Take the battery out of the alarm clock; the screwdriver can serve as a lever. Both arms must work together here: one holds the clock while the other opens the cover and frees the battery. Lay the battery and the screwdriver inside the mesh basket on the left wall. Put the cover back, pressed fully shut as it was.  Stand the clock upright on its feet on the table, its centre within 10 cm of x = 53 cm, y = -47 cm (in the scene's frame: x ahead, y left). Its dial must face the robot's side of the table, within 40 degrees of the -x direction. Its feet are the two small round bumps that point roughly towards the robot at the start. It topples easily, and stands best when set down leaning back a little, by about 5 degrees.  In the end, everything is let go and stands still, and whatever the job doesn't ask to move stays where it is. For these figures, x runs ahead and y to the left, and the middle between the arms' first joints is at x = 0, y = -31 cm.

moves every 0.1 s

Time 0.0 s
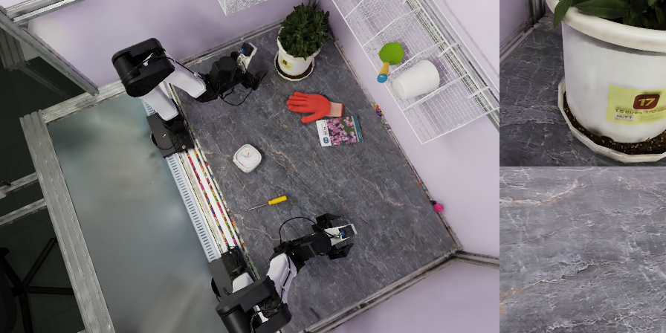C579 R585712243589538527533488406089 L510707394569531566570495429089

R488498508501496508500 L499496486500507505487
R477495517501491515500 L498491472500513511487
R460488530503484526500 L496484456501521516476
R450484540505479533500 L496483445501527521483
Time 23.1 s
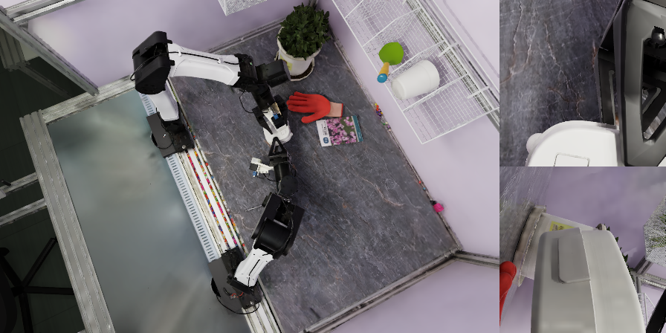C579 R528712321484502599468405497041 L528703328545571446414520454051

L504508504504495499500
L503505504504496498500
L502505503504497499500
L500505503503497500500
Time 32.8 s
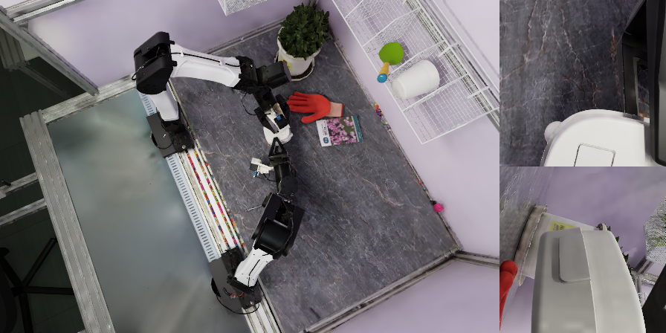C579 R528712321484503599468405497040 L531705330549573451416522450051

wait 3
L501501499
L502503499
L503505499
L503508499
L503508499
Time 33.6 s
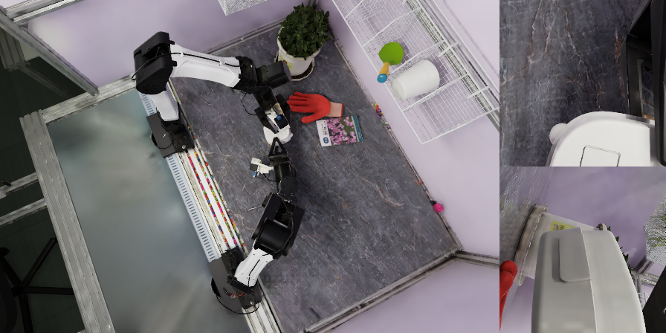C579 R528712321484503599468405497040 L531705330550572451417524450051

L502508499
L501508499500500502495
L501508499500500502495
L501508499500500502495
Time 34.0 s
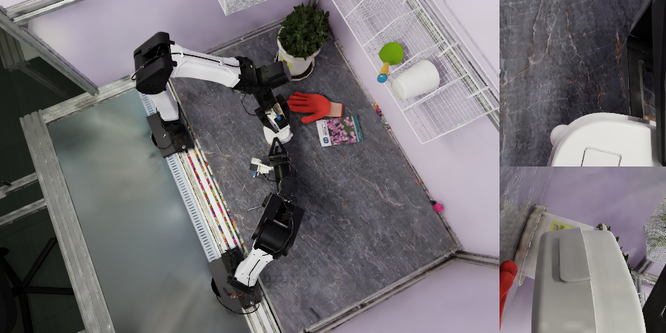C579 R528712321484503599468405497040 L532705330550572451417524450047

L501508499500500502495
L500507500500500502495
L500505500500500502495
L500503501500500501495
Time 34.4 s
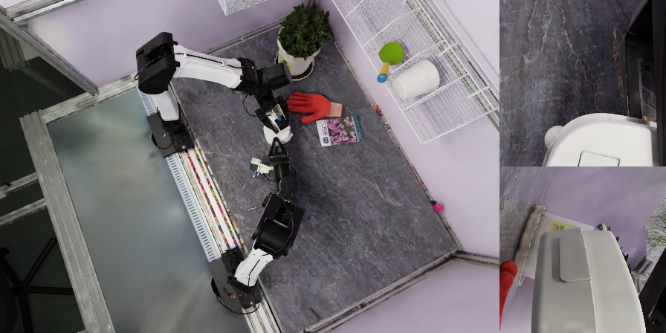C579 R528712321484503599468405497040 L532707329549572451416523450041

L500501501500500500495
L500500501500500500495
L500500501500500500495
L500500501500500500495
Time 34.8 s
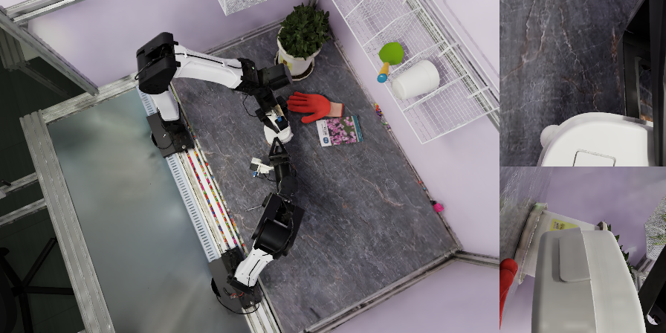C579 R528712321484502599468405497040 L532707329548572451416522450036

L500500500500500500495
L500500500500500500495
L500500500500500500495
L500500500500500500508
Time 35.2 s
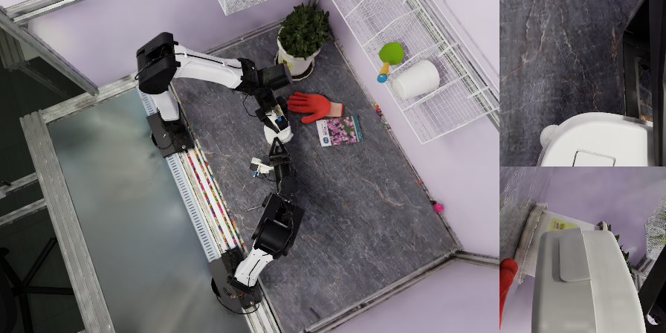C579 R528712321484502599468405497040 L532707329548572451416522450035

hold
hold
hold
L500499500502499497500
L500498500503498494500
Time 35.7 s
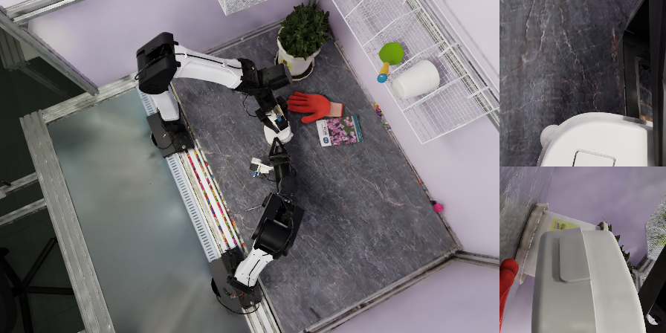C579 R528712321484503599468405498040 L532707329549572451416523450035

L500497501505497491500
R500497501 L500494502506496489500
R501496502 L501492503506496488500
R501496502 L501492503506496488500
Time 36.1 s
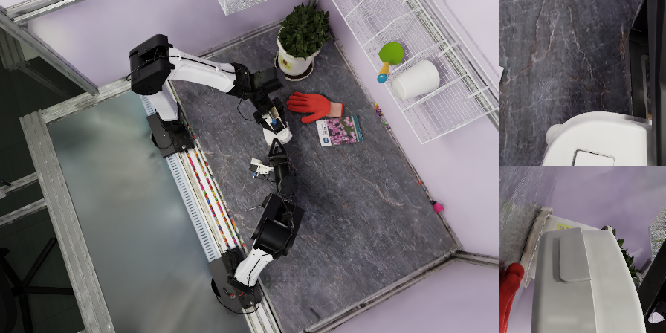C579 R528713321484504599469405499040 L531708329556570455420532450035

R501496502 L502491502506496488500
R501496502 L502492503507496488500
R502496501 L503492503505496491500
R501496501 L503492503504497493500
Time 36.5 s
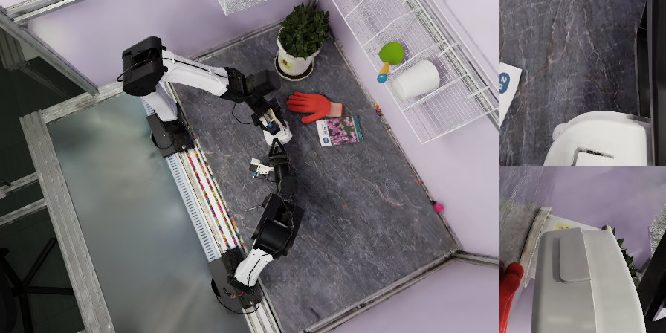C579 R528713321484504599469405499040 L531707329563567459424541450034

R501496501 L503493503502498496508
R501497501 L502494503502498496500
R500497501 L502494502502498497520
R499497501 L501494502502498497521
